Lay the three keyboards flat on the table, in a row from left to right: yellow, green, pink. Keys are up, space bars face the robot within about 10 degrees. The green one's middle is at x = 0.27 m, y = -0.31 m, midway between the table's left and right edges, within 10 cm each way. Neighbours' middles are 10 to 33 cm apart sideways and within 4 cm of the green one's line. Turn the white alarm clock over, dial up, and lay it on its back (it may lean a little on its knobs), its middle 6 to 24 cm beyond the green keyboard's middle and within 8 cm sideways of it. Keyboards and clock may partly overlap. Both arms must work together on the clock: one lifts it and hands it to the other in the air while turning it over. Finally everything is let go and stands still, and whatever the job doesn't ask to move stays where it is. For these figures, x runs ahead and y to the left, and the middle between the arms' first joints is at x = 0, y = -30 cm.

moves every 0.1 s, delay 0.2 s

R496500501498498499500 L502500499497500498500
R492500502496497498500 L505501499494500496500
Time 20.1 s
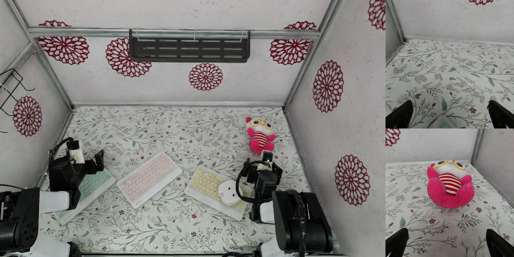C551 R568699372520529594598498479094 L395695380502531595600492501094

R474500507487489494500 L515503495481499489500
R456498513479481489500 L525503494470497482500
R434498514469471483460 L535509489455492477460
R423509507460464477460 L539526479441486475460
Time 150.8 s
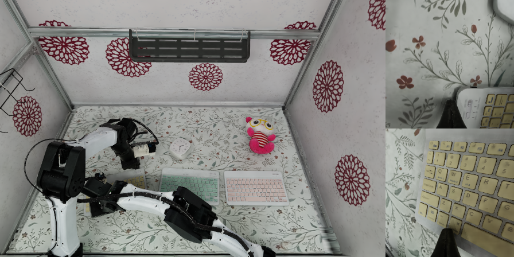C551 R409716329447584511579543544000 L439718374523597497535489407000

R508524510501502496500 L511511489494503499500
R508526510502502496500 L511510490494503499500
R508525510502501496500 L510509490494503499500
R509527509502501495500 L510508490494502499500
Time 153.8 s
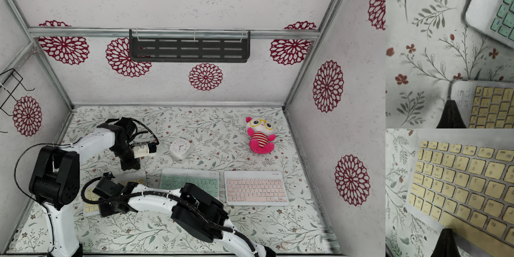C551 R417715330445583513577544545000 L441712370525597499533490406000

R594426529508507502540 L500469509507499498540
R625434524509508500540 L500474509506499498540
R636454510509508498540 L500477508506499499540
R630465502510507499528 L501479507506499499529
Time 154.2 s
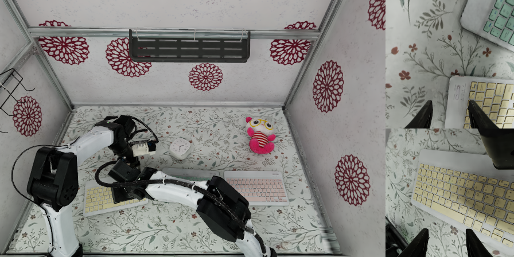C551 R431700337445581518579544543045 L441709370525597499533491406046

R608479501510506497512 L501479508506499499513
R593490503509505495505 L500479509507498499505
R571494514508505494500 L494481500504492500500
R560498521507506492500 L488487489501485501500
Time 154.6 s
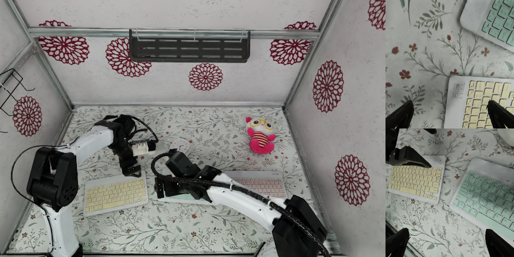C551 R476688340450581531585539536092 L441708370525597499533490406093

R549497529506506492500 L475497465494468504500
R545497533506506491500 L462507445488454507500
R545494535506506491500 L454509433486441510500
R545491536506506490500 L452506432487433511500
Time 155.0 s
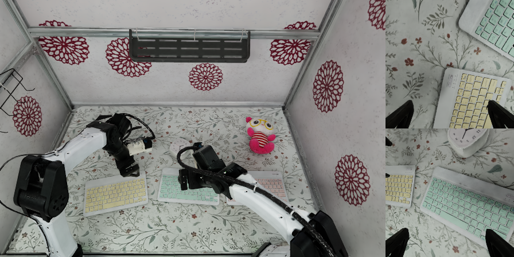C551 R497687348458582540590531530092 L440701367527596504542493410093

R548488532505506490500 L454507429488428512500
R551486526505506490500 L454509426489426512500
R556487513504507490500 L459517430489430512500
R559489504502507489500 L463522435490435512500
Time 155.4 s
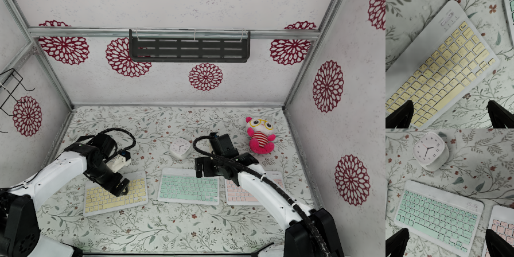C551 R515687360471583547596521521092 L426701341515599505589488456093

R561487491502507489500 L472530455492452511500
R561484482502506489500 L480534471494466509500
R558485473501506490500 L486531487496480507500
R554492466499506490500 L491526496499489505500
